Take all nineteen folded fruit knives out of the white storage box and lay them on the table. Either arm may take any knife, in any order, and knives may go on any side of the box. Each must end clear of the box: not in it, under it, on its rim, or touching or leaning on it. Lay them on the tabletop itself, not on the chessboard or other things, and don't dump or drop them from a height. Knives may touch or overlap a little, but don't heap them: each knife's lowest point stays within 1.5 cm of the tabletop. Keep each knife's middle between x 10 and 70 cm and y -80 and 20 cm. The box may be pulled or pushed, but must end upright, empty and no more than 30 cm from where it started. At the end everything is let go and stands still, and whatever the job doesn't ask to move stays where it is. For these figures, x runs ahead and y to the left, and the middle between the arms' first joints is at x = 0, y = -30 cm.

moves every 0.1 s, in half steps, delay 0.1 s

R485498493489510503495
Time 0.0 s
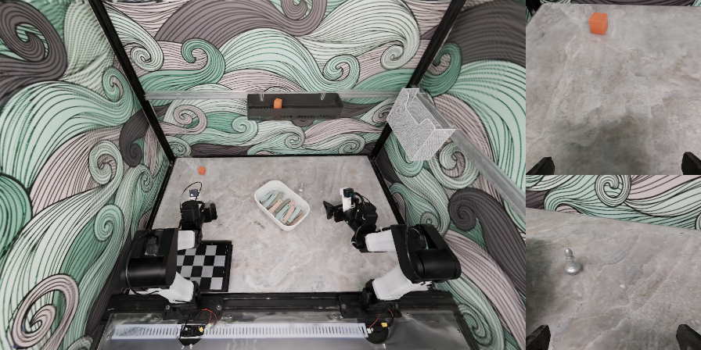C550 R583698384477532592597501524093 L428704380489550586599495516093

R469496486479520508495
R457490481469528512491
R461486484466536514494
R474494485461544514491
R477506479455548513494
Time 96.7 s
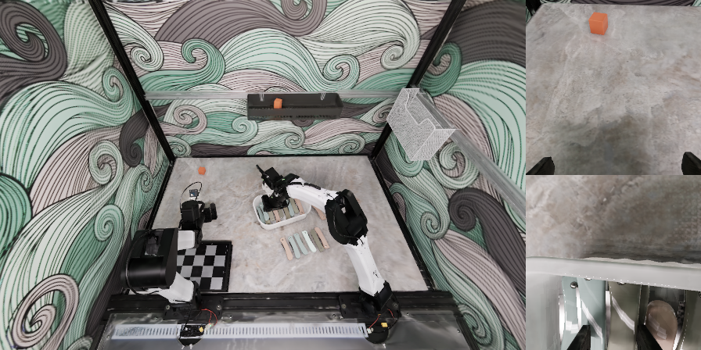C550 R511716380476596513593520531034 L428704380489550586599495516093

R516518508
R516516508
R516516505
R516516505499500497494
R513516501498500496494
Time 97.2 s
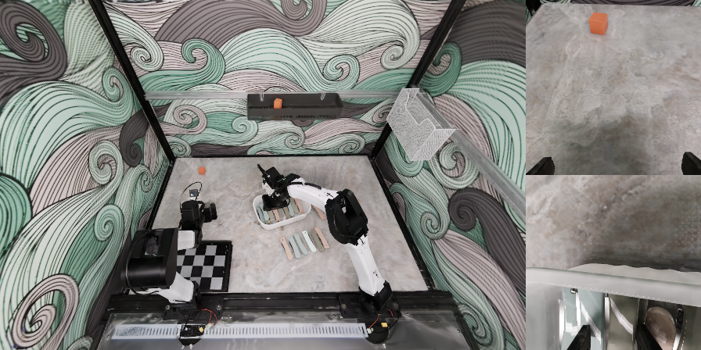C550 R511716382473595513592522532033 L428704380489550586599495516093

R513516498
R512516496499500495500
R512516496499502495500
R512516496499502495500
R512514496497502493494
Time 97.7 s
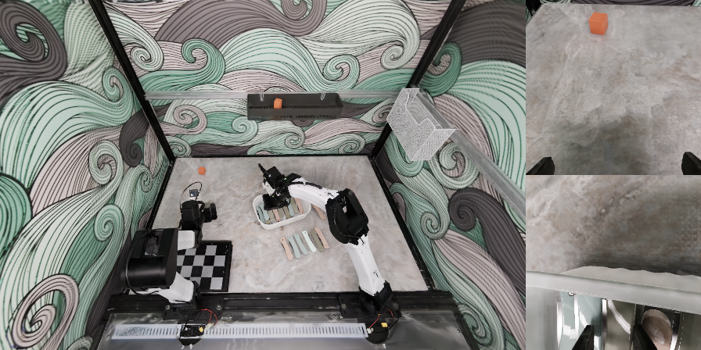C550 R511716382472595514592522532029 L428704380489550586599495516093

R512514496497502493494
R510514495497502493495
R508514491497500493500
R507514492497500493500
R509514493497500493500
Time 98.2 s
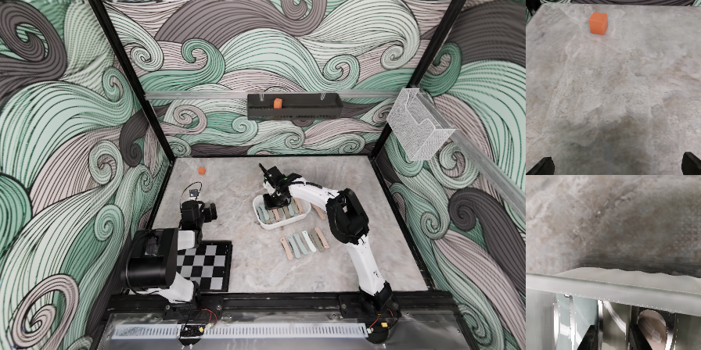C550 R512716383472595514592522532023 L428704380489550586599495516093

R509514493497500493495
R509512493499500495495
R508512495
R507510497
R508510495
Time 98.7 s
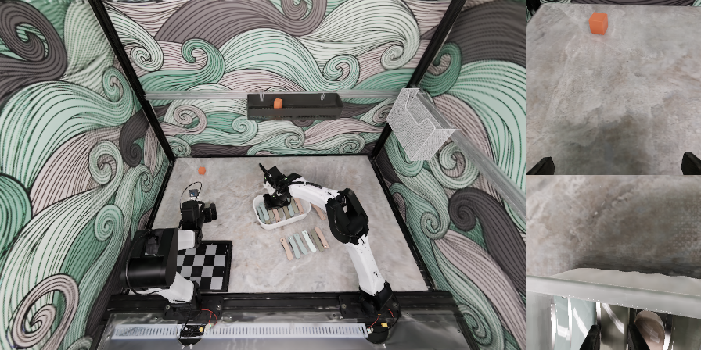C550 R512716383473595514592521532021 L428704380489550586599495516093

R508510495
R508510495498500496480
R508510495498500496480
R508510495498500496481
R506508494498500496481
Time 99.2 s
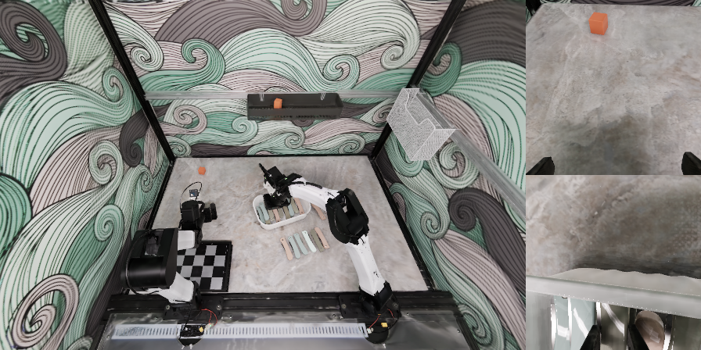C550 R512716383473595514592521532020 L428704380489550586599495516093

R506486494498500496481
R504462493
R512424491
R519388492
R516362493
R508344495508498510490
R503362499511500513490
